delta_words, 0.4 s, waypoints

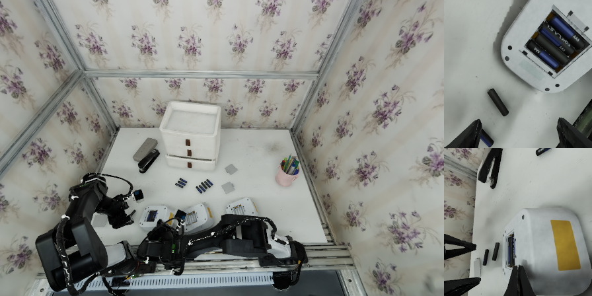R -229 817 271, -44 47 77, 64 76 -11, 0. L -368 816 302, 26 96 10, 53 -5 -85, 73. Camera 882, 3 77 64, 100 -3 0

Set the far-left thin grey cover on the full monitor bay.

R right 0 tipaway 0 L left 102 down 5 near 9 tipnear 4 ccw 41 tipleft 6 open 1
